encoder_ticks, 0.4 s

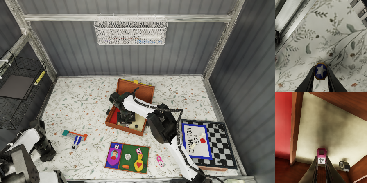R joints 43 137 113 -66 1 42, 339 10 17, 1 -1 -100, 3 -100 1, 21. L joints 27 77 37 -51 -11 -108, 147 413 25, -11 15 -98, 72 69 3, 33. Camera -122 -49 882, 63 -1 -77, -2 -100 0
2532,3604,3334,1301,2060,2522,21,2352,2928,2465,1468,1924,824,33

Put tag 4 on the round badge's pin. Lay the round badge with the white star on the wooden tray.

2532,3597,3360,1265,2061,2519,0,2343,2908,2494,1417,1925,823,0
